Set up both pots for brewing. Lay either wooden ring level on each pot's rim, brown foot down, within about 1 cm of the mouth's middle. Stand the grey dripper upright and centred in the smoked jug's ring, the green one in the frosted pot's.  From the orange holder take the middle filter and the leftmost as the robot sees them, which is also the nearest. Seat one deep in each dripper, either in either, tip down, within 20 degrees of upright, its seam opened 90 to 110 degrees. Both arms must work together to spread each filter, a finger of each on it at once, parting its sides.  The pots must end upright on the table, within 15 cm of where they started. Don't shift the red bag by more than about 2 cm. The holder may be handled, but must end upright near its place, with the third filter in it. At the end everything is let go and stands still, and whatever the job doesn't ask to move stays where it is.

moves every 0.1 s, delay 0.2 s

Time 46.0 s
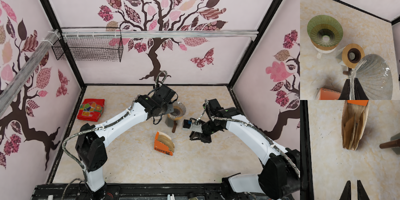C550 R555686342449586502511504599012 L525665378531575559591460504005

L504493519506488497500
L506491519506488497500
L506492518506489497500
L505493516506489497500
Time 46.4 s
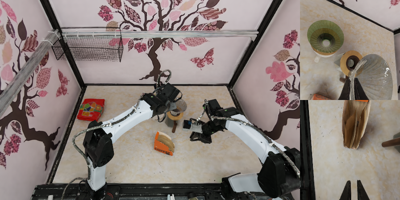C550 R555687342450586501511506599012 L527666382525574563590459513005

L505494515506490498500
L504494515506490498500
L504493513506492498500
L502492511506493498500
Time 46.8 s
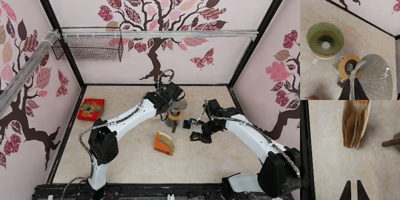C550 R555687342450586500511506599012 L528667385520573565589459519005

L502491509506495498500
L502490508506496498500
L503490508506496498500
L503490508506496498500
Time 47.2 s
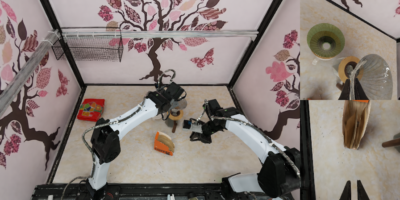C550 R555687342449586500511506599012 L528667386518574565589459522005

L503491507505497497500
L503493506504498498500
L503495505503499498500
L502497504
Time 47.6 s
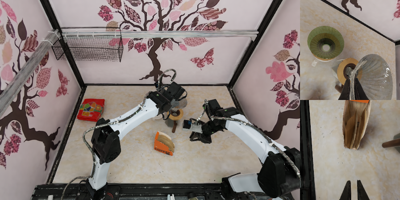C550 R555687342449586500511506599012 L528666387517572568588458523005

L502498502
hold
hold
hold
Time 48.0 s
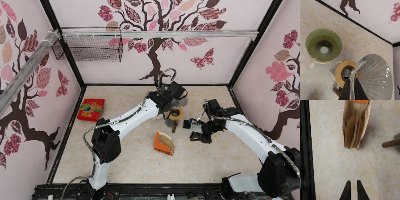C550 R555687342449586500511506599012 L529665388517570570587456523005

hold
L501513500498498498500
L501525502496496497500
L501525501496497497500
L499531500495498499500
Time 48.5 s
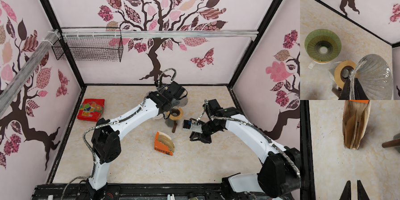C550 R555687342449586500511506599012 L529665389518569570586455523005

L498530499496499499500
L498528500497499499500
L498526499
L499520499
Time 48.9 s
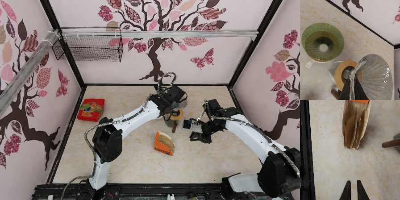C550 R555687342449586500511506599012 L529672389516570569585454526005

L498518500
L497516500
L495517500
L495515498
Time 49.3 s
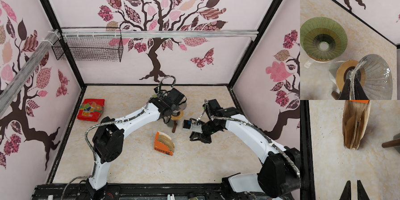C550 R555687342449586500511506599012 L529676389517570569584454527005

L495515498
L496514499
L496513499
L496511499497501500539
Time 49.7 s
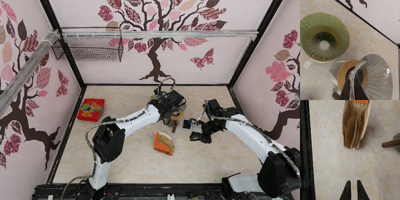C550 R555687342449586500511506599012 L529679389517570569584454527005

L495510499497501500539
L494511497497501501522
L493513496496501502500
L492514495495501502500
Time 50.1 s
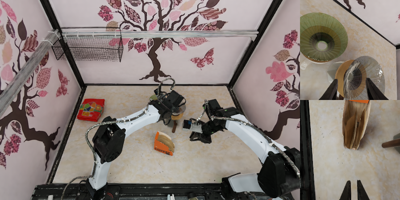C550 R555687342449586500511506599012 L530679390518569571583451526043

L491514494495501503500
L492512494495501503500
L494507495496501502500
L497503496
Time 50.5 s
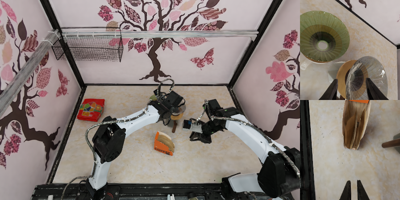C550 R555687342449586500511506599012 L530681390518570570584452527043

L497501497
L498500497
L498499498
L499498499
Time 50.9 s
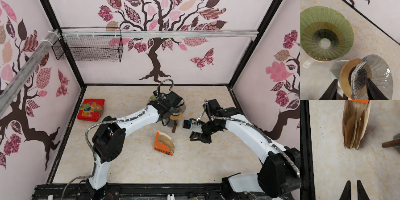C550 R555687342449586500511506599012 L529682389518572567584453527043

L499497500
L500497500
L500497500
L500497501
L500497500
L500497501
L500497501
L500498501
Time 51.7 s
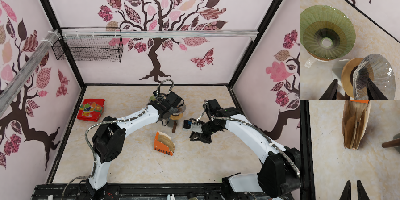C550 R555687342449586500511506599012 L528683389517572567585454527043

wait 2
L496491500
L492483500
L487475500
L486470500
R485501503 L483466500503502503500
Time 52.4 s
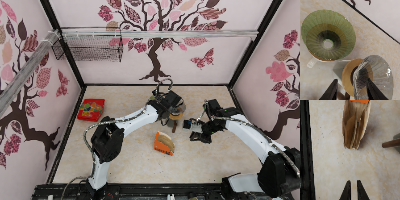C550 R555687342449586500511506599012 L527680389517572567585455528043

R471503506499499500500 L481464500506505507500
R459503510 L482472499508507511495
R454501514 L483479500509507513495
R454496519503502501500 L483490501509507515500
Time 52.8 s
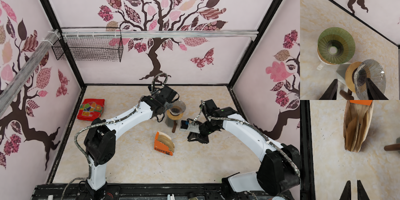C550 R550689341449586497509509599012 L521671389517570569586456524042

R454497521504502501500 L481495503510507518500
R454499521504502500500 L480493505512508519500
R468499517504503500500 L487490507511506514500
R476501514505503500500 L487485508513506513495
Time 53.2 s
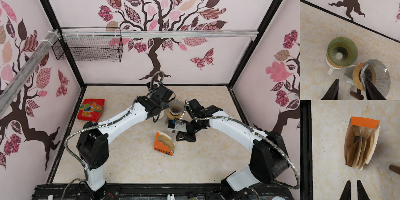C550 R536691344449586493506511599012 L515667387513567573593467514039

R482504512505504500500 L486483508514507515495
R480510510505503500500 L481484507515508518492
R480516508504502500500 L480481508516509519493
R487512507504502500500 L480479508517510519492
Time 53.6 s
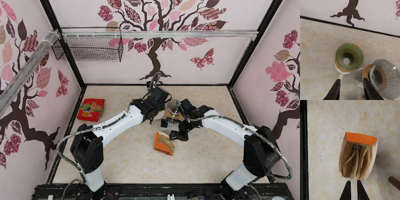C550 R529693346449586494507511599012 L510665387510562578598480503033

R493507506503502500500 L481479509517510519495
R495501506504502500500 L482479508518510519494
R496499505503501499500 L483478509518510519500
R497500504503501499500 L485479509517510518494
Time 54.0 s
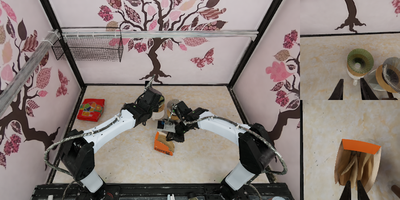C550 R526697347448586495507510599012 L502661388508553584600499490024

R498500503503501499500 L488479509516509515500
R498500503 L492481508514508513500
R498500502 L498485507510506508500
L501486507509505506500
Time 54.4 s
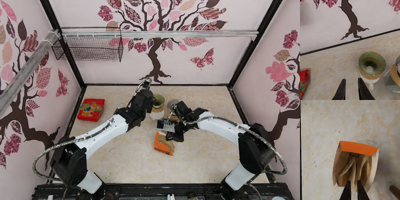C550 R525697347449586497508509599012 L495657388508543590596519482018

L501488506508505505500
L499490505508505505500
L498490504508506505500
L498488504508506504500
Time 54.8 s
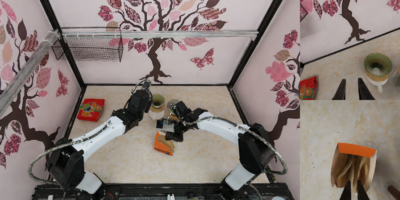C550 R525697348449586498509507599012 L493655389508539592593530479018

L501489505507505503500
L504490505506504500500
L507493505505503499500
L506495504504502498500
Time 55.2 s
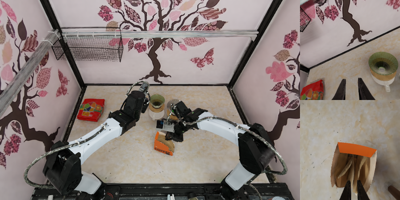C550 R525697348449586498509507599012 L491654389509535593590537477018

L506495504503501497500
L506495504503501497500
L505496504503501497500
L504498503
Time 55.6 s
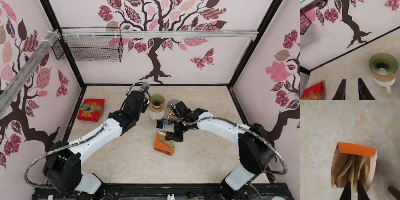C550 R525697348449586498509507599012 L491653389510533594590538477018

L503501502
L502503501
L501505501
L501506500
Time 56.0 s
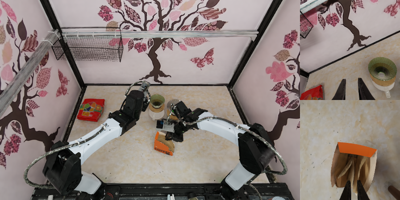C550 R525697348449586498509507599012 L492651390512530595590536477018

L501506500
L501505500
L500502501
hold
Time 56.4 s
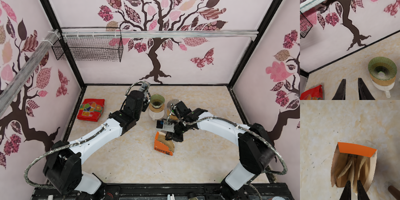C550 R525697348449586498509507599012 L492652390512530594590536477018

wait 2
R498500498501501499500
R496500496502502499500
R496502497502503499500
R497502501502503499500
R497503506502503500500
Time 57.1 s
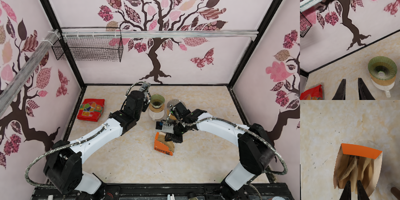C550 R524698346450586497508508599012 L492652390512531594590536477018

R496505506502502500500
R495508505
R495510505
R497511505
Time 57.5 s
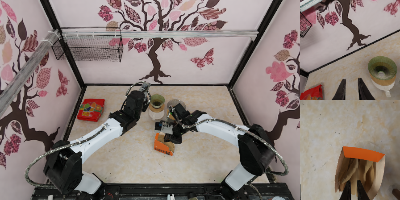C550 R523698346449586499509507599012 L492652390512531594590536477018

R498513506
R497515506500502498500
R496515506
R497513506
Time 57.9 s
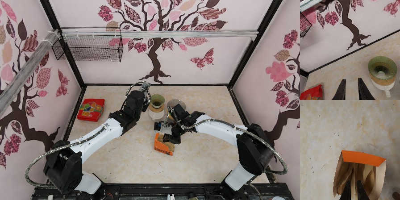C550 R522699347449586500509506599012 L492652390512531594590536477018

R498510505
R499508505
R500507504
R500508504
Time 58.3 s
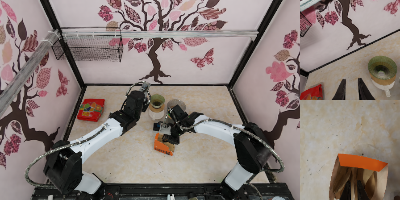C550 R521701347448586500510506599012 L492652390512531594590536477018

R501508503
R501507503
R500503502
hold
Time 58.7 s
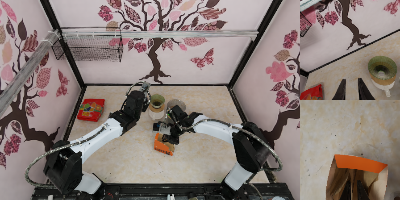C550 R521702348449586500510506599012 L492652390512531594590536477018

hold
hold
hold
R500500500500500500495
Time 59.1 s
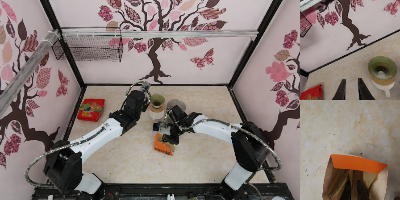C550 R521703348450587501511506599012 L492652390512531594590536477018

R500500500500500500495
R500499500500500500495
hold
hold
hold
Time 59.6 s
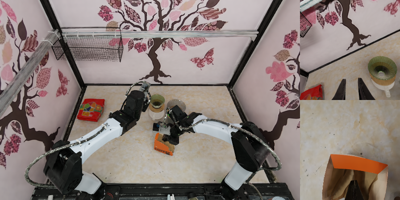C550 R521703348450587501511506599001 L492652390512531594590536477018

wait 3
R507494498
R514488495
R520481493
R524474490
R525465490
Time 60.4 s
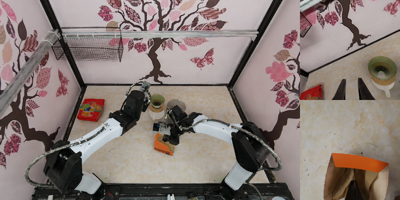C550 R522702347450587500511506599001 L492652390512531594590536477018

R525460489
R520463490
R517457493499499501500
R517455493498500502500
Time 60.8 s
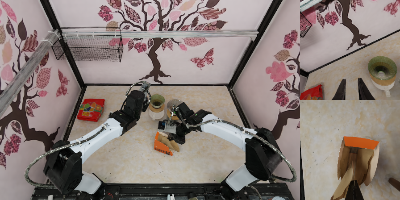C550 R528693345451587502512505599001 L492652390512531594590536477018

R516457493498501502500
R515455495497505504500
R514453497495509505500
R512455499494511506500
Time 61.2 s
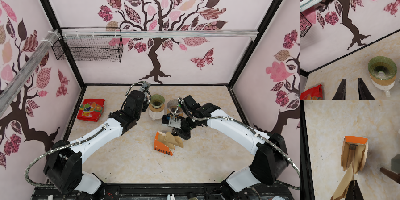C550 R532682346451587503515505599001 L492652390512531594590536477018

R510454503492515507500
R509455504491519508500
R509458507490522508500
R509465508489523509500
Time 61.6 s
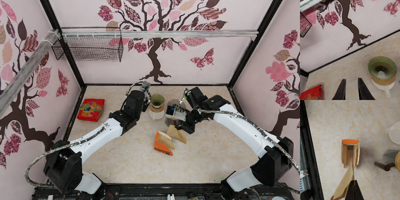C550 R535670349449585507526508596001 L492652390512531594590536477018

R509474509488524509500
R508480510488525509500
R506485512488525509500
R505487514490525510500
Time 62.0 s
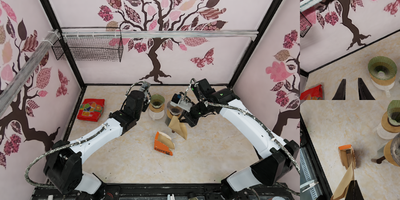C550 R538661353446583513547518586001 L492652390512531594590536477018

R505489516491525510500
R505489519493525511500
R505490519493525510500
R506492520493525510500
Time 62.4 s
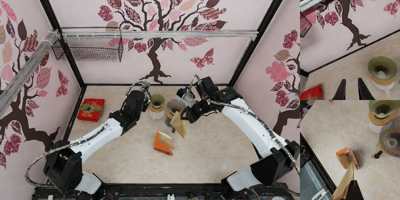C550 R540659357445582518566529569001 L492652390512531594590536477018

R507493519493526510500
R508495521494526509500
R509495521494527508500
R509493522495527508500
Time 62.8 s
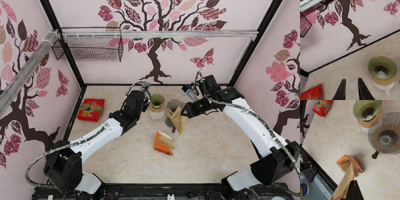C550 R541658362444580524578540549001 L492652390512531594590536477018

R510494523495527508500 L512500490500504500500
R510495523495526508500 L524500481500508500500
R509496518497520506500 L523500481500507500500
R508497517498518505500 L526500476500509500500
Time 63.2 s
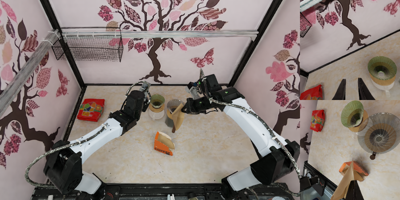C550 R543658367446578531584548525001 L493652389513531594590536476018

R508498517498517504500 L525500473500509500500
R508499518498517504500 L530500468500511500500
R507499516499514504500 L521502474499508501500
R507499517499514504500 L520506474499508501500
